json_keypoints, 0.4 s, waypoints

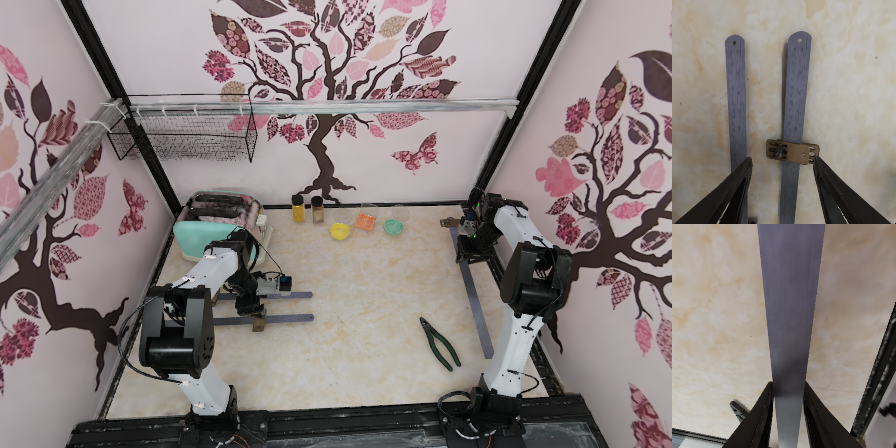R 416 -370 83, 6 15 -99, -3 -99 -15, 27. L 283 245 69, -3 -26 -96, -100 -6 5, 61. Camera -147 64 889, 67 -3 -74, -3 -100 2
{"right": {"points": [409.3, -387.1, 201.9, 416.6, -346.4, 86.9, 415.4, -392.7, 80.0]}, "left": {"points": [286.7, 276.9, 184.9, 242.7, 242.8, 71.2, 323.1, 248.0, 67.2]}}

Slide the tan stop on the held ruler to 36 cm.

{"right": {"points": [400.7, -353.7, 250.1, 419.0, -298.5, 144.7, 417.1, -316.7, 136.7]}, "left": {"points": [291.0, 251.4, 183.0, 258.1, 189.2, 77.6, 338.7, 199.7, 77.6]}}
